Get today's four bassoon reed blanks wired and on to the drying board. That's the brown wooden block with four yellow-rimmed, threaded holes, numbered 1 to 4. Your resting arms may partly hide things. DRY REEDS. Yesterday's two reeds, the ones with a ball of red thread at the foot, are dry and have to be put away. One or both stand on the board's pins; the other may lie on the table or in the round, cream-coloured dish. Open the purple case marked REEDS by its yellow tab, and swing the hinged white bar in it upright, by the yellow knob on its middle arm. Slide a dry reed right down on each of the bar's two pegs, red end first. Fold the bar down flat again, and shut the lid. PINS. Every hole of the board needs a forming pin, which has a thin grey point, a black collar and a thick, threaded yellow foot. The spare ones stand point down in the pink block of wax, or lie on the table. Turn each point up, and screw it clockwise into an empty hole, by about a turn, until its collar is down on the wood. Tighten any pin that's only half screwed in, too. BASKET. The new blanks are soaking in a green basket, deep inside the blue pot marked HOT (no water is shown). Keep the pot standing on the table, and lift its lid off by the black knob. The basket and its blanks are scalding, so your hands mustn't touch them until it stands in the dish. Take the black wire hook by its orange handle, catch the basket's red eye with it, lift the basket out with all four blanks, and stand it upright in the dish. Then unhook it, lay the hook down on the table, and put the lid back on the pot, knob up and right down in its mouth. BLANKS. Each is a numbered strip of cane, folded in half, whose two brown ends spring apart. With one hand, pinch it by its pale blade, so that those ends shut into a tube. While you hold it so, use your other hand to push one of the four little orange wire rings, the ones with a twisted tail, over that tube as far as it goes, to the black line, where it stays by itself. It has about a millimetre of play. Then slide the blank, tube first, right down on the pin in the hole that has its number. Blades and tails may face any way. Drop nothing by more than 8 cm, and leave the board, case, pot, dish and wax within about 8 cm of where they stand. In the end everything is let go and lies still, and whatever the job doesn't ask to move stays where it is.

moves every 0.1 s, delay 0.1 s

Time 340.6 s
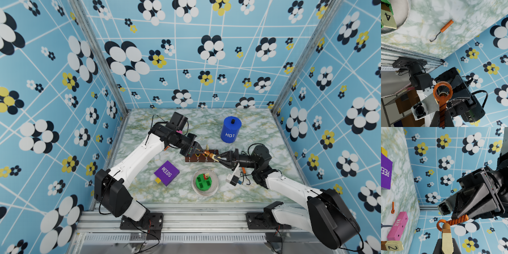C551 R526660339401500513500400501009 L515657344578562493543454577006

L485491504498503498495
R501501502 L487487506500503497495
R501502501 L495486503501502497495
R501502501 L502488500501502497495
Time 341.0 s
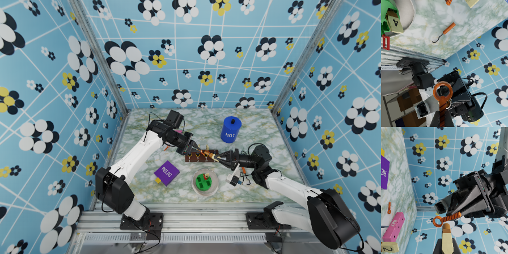C551 R526659339401499513501400499009 L510657346578562491544456578006

R501502501 L505490496501502498495
R501502501 L505491496
R501502501 L505491496
R501502501 L503491498
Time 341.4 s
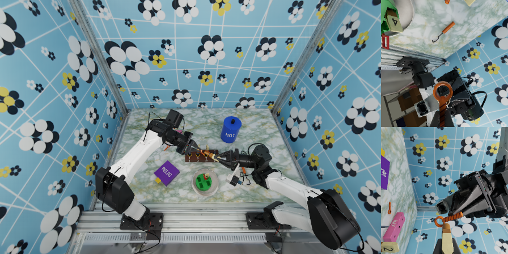C551 R526659339401499513501400500009 L511657346578562490545455577006

L502491499
L502491500
L502491500
L502491500
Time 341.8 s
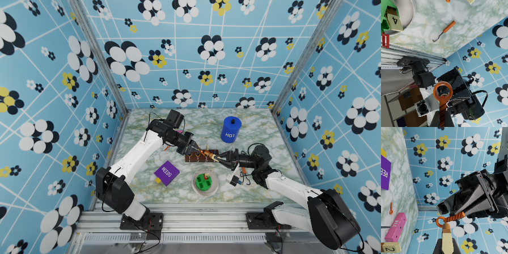C551 R526659339401499513501400501009 L511657346578562490545455577006

L501493499
L501495498
L500497498
L500497498
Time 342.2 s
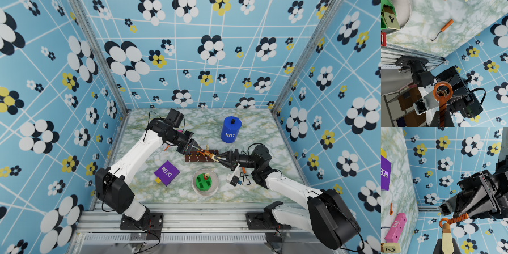C551 R526659339401499512501400501009 L511655346579561491545454577006

L500498499
L500498499
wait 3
L500498497
L500497495
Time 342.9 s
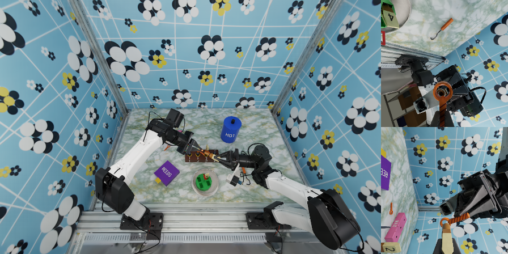C551 R526659339401499513501400501009 L512655346579561490545454577006

L501498495
L502500496
L503503498
L503504499
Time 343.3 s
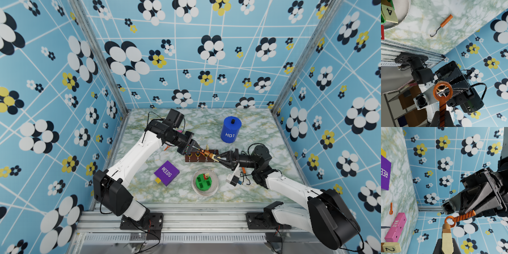C551 R526659339401499513501400501009 L512653344579560490545453576006

L503504500
L503505500
L503505500
L503505501
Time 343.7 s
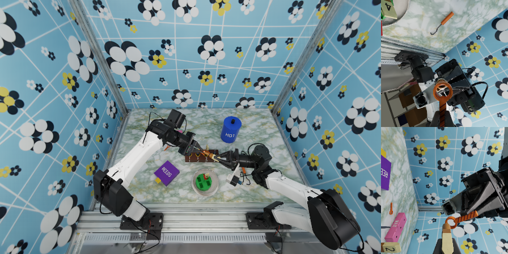C551 R526659339401499513501400501009 L514653343580559489545454576006

L502506501
L502508502
L502509502
L501510502
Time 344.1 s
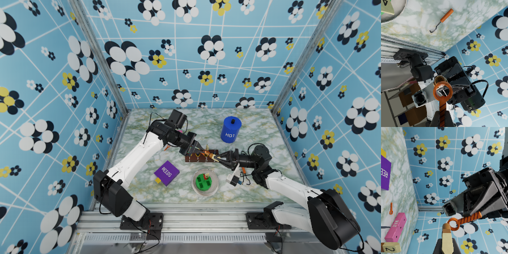C551 R526659339401499513501400501009 L515652342580559489545453576006

L501510502
L502511502
L503511501
L503511501
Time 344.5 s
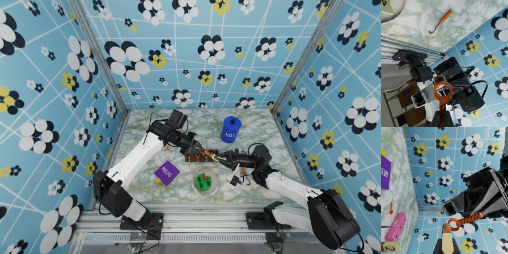C551 R526660339401499513501400501009 L515652342580559490544453577006

L504511499
L505510498
L506510497
L507509495
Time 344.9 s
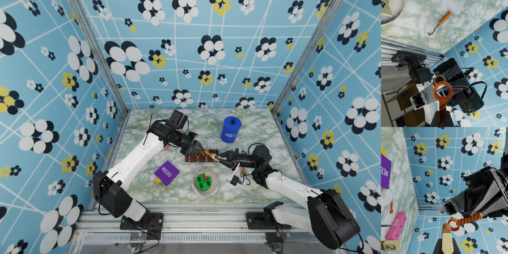C551 R526660340401500513501400501009 L516652343580560492543453577006

L507509495
L506509495
L506509496498502499495
L506509496498503499495
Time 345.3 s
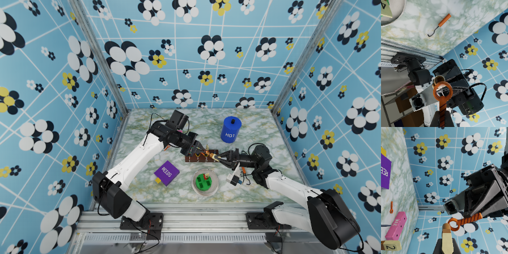C551 R526660340401500513501400501009 L516652343579561493543453577006

L506509496498503499495
L506509496498503499495
L500500500500500500495
R499498499 L500500500
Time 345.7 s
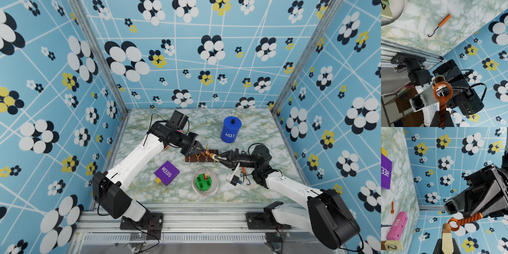C551 R526660340401500513500400501009 L516653343579561493543453577006

R499498499
R499498499
R501499497
R502500495500499500492
R507500493499499500492
R511500490498499499492
R515499488
R518503487496499498492
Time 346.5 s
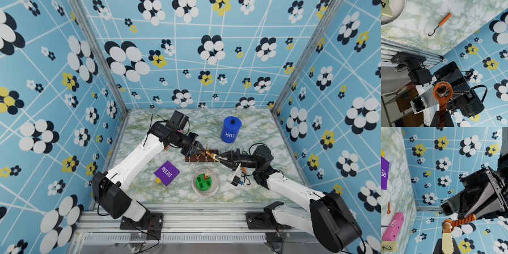C551 R527657338401498513501400499009 L516652342579560492543453577006

R515506491496500498492 L498502503
R511508493495500498492 L498502503
R504511498494500498492 L498502503
R500512501494501498492 L498502503
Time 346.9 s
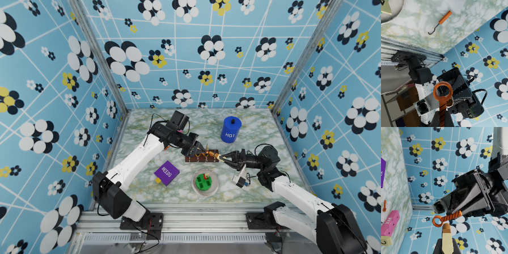C551 R531654336401497513502400496009 L517652342579560492543453577006

R498513502494501498492 L498502503
R498513503494501498492 L499502502
R499511502495501498492 L499502501
R500509502496501498492 L499502501
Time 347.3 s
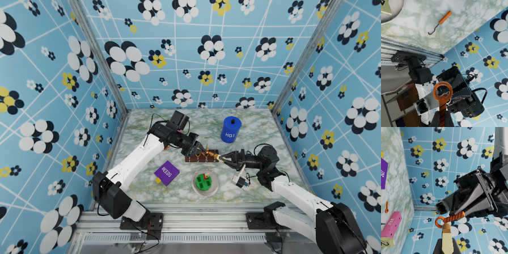C551 R530655336401498512502400497009 L517652342579560492543453577006

R501508502496501499492
R501508502496501499492
R501508502496501499492
R501506501497501499492
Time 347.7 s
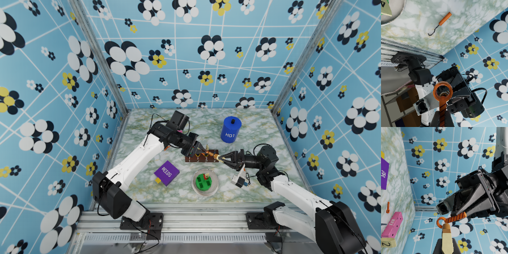C551 R530656336401498512501400498009 L516652342579561493543453577006

R501506501497501499492
R501506501497501499492
R501505501497501499492
R501504501
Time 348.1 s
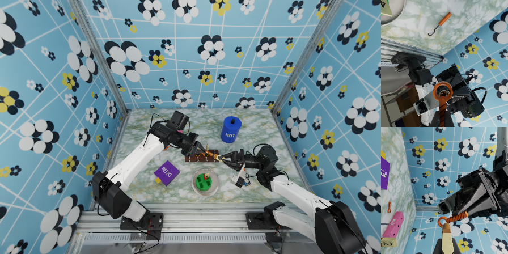C551 R530656337401499512501400499009 L516652342579561493543453577006

R501503500
hold
hold
hold
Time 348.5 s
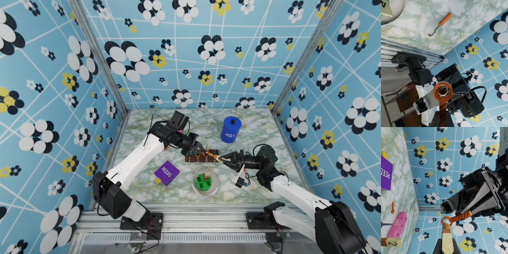C551 R530658336401500512500400501009 L516653342579561493543453577006

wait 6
R499499501
R497499502
R496499503
R496499504
R495499504
R494498504
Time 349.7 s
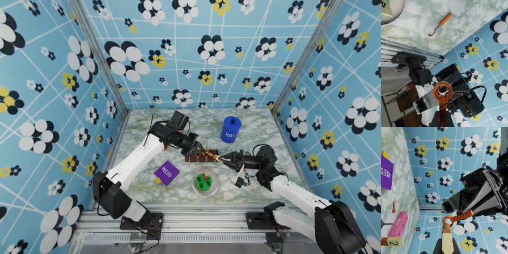C551 R530658337401500513500400502009 L516653342579561493543453577006

R494496504
R493495505
R494493505503500501492
R494492505503500501492
